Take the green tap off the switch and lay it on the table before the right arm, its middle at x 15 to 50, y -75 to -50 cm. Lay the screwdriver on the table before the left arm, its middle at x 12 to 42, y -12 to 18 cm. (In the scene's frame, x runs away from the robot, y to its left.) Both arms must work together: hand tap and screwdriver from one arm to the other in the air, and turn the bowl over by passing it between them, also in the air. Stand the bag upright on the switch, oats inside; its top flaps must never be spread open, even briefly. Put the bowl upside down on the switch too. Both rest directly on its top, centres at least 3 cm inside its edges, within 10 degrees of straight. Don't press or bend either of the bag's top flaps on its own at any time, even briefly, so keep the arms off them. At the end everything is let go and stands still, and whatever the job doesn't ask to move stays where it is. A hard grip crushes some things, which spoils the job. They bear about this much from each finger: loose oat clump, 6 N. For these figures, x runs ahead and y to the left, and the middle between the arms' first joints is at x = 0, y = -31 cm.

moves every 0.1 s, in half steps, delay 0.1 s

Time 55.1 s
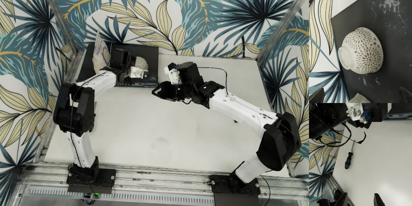C558 R502664363426559532567570524032 L474685415523565573481576438092

hold
hold
hold
hold
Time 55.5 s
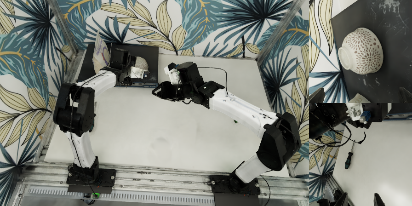C558 R502664363426559532567570524032 L474685415523565572481576438092

done
